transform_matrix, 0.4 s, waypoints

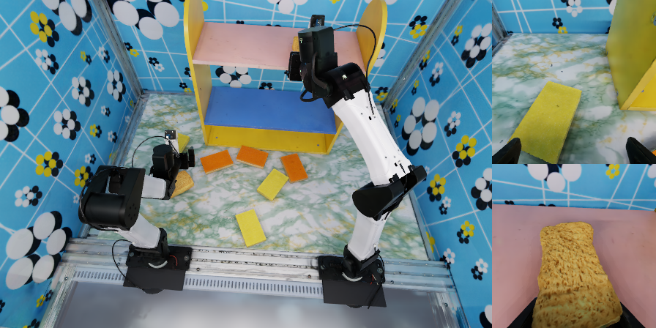R 458 -111 420, 91 -4 -40, -3 -100 3, 63. L 376 302 79, 91 4 -41, 3 -100 -1, 94. Camera -175 25 871, 53 2 -85, 6 -100 1
right matrix: 0.406 -0.034 0.913 0.458 0.011 -0.999 -0.042 -0.111 0.914 0.027 -0.405 0.420; gripper: 0.063
left matrix: 0.412 0.033 0.911 0.376 0.002 -0.999 0.035 0.302 0.911 -0.013 -0.411 0.079; gripper: 0.094

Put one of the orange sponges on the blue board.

right matrix: 0.396 -0.027 0.918 0.459 0.006 -0.999 -0.032 -0.112 0.918 0.018 -0.396 0.423; gripper: 0.082
